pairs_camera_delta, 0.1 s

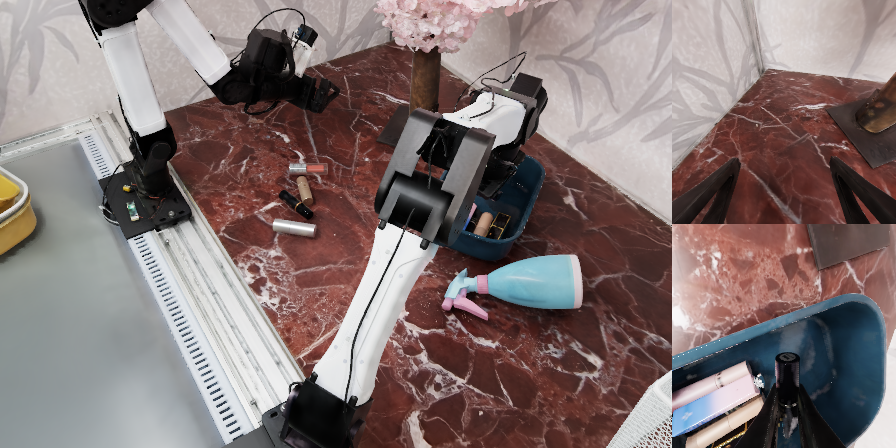R 262 -66 1017, 7 35 93, 68 -71 21, 19. L -41 -292 1187, 58 -23 78, 77 48 -43, 93. Camera 738, 0 -70 -72

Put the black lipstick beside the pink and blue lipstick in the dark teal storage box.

R: position x=-4 y=+16 z=+21 rotation rx=+0.4 ry=-1.9 rz=-0.5 grip=-19 | L: position x=+0 y=+0 z=+0 rotation rx=+0.1 ry=+0.0 rz=+0.0
